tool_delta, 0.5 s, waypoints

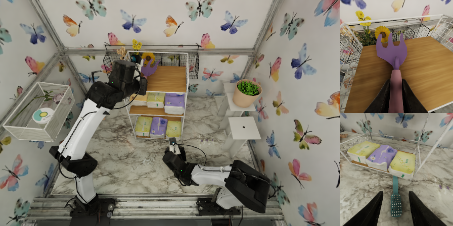R 24 794 387, -15 46 88, 98 -8 20, 52. L -120 457 547, 27 47 84, 95 0 -30, 21. Camera 889, 0 78 62, 100 -1 0

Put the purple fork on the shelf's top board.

R455506512505497505499 L510499481499504501531
